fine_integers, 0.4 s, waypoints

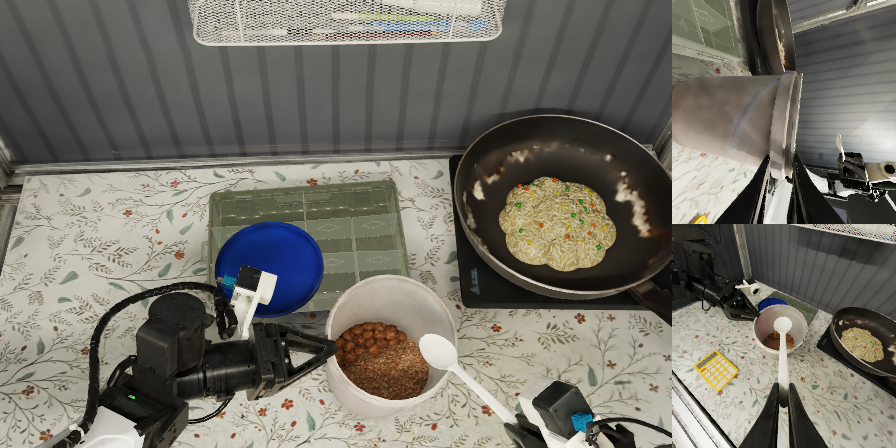R 195 -172 285, 73 50 -47, 60 -80 8, 10. L 319 21 180, 28 -93 -24, -11 -28 95, 23. Camera -5 -8 921, 56 2 -83, 1 -100 -1
19490,-17170,28510,-23371,-8477,-14502,960,31883,2135,17965,18267,937,3341,2309

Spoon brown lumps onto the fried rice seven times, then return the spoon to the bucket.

19487,-17175,28498,-23389,-8467,-14505,0,28286,760,18341,18940,-549,5368,0
